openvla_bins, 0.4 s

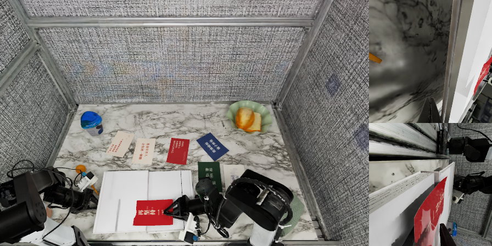R -59 336 807, -93 29 22, -35 -61 -71, 27. L -332 324 838, 68 47 57, 74 -46 -49, 0. Camera 888, 0 -64 -77

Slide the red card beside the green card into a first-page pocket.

121 128 132 131 179 103 155 128 128 128 128 128 127 0
